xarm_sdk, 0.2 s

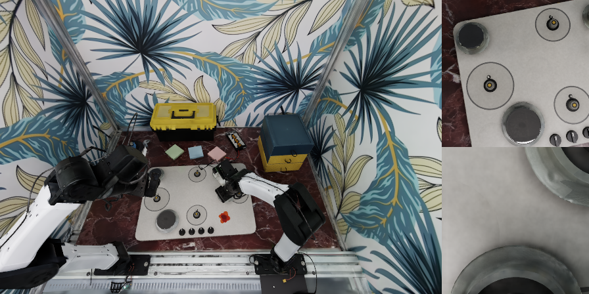R 284 -99 47, 25 18 -95, 60 -80 1, 62. L 188 175 339, 53 -9 -84, -17 -99 0, 94. Camera -113 -64 888, 62 -1 -78, -1 -100 1
right.set_servo_cartesian([284.2, -98.8, 47.2, 179.6, -17.9, 36.7])
right.set_gripper_position(564)
left.set_servo_cartesian([187.5, 174.6, 339.1, 180.0, -32.6, -9.5])
left.set_gripper_position(850)

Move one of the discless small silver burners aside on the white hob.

right.set_servo_cartesian([287.8, -96.0, 47.0, 179.7, -19.7, 36.7])
right.set_gripper_position(505)
left.set_servo_cartesian([187.7, 174.9, 339.1, 180.0, -32.6, -9.5])
